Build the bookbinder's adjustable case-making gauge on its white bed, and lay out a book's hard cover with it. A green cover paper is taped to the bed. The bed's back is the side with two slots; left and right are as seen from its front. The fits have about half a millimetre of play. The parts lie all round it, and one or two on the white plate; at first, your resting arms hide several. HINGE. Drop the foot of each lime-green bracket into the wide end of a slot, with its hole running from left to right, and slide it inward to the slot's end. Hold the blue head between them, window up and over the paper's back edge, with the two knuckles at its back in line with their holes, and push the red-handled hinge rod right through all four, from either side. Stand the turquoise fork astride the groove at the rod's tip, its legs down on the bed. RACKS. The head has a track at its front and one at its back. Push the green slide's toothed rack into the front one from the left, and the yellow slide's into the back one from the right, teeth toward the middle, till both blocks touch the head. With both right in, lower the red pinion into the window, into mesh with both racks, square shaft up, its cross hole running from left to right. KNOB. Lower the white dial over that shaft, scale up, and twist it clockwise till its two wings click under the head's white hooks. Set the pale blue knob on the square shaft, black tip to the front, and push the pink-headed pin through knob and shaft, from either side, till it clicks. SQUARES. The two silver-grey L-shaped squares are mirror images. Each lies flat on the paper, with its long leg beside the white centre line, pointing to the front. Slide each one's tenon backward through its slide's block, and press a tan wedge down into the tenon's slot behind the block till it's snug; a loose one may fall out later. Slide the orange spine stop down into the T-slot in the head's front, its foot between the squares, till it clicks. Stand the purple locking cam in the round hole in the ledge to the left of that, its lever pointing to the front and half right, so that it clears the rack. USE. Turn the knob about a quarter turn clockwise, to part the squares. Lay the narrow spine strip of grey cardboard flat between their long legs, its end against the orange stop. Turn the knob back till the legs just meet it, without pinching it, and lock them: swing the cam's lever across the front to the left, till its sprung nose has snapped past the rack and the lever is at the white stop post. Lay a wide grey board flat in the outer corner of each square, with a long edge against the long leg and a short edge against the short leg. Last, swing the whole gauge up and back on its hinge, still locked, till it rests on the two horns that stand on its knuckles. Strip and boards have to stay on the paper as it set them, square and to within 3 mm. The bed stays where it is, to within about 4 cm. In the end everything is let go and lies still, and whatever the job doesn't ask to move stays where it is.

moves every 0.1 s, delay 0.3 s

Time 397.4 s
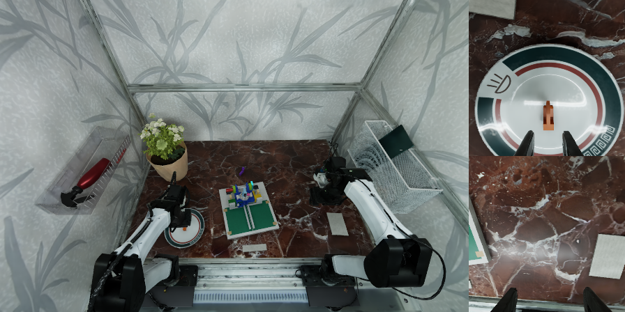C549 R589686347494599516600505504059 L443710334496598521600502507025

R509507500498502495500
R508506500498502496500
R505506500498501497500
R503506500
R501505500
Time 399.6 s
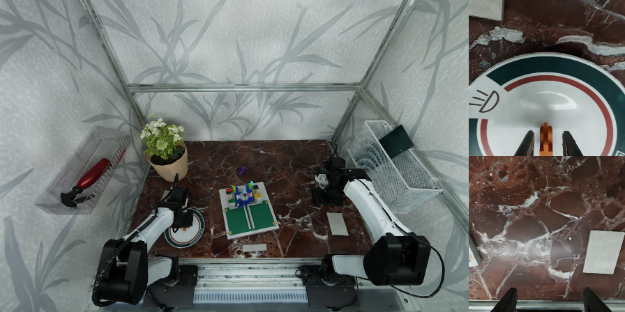C549 R592688347499599514600500502059 L443718337497598521600502507025

L499504498
L499503498
L498503497
L498503497
L498503498
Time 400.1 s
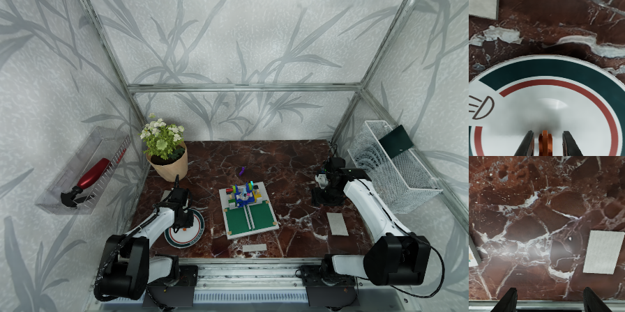C549 R592688347499599514600500502059 L443719337497598521600502507025

L499501499
hold
hold
hold
L500500500500500500475
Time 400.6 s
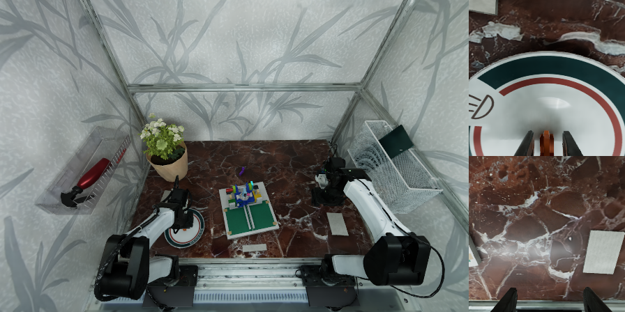C549 R592688347499599514600500502059 L443720337497598521600502507025

L500500500500500500475
L500500500500500500491
hold
hold
hold
hold
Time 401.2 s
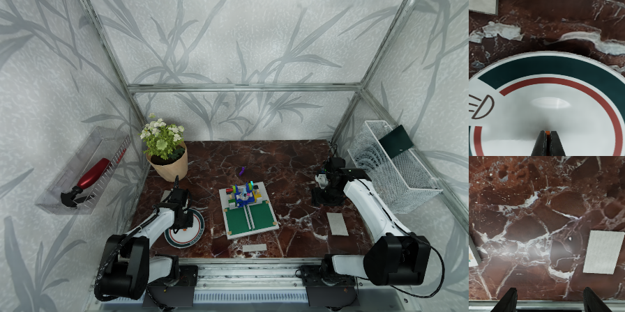C549 R592688347499599514600500502059 L443720337497598521600502507004

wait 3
L497494492496500501497
L494487485493501503497
L498473488491511512497
L503460496491521519497
L514459507492531525497
L518468508490534527497
L517479505487535530497
L515482504487535531497
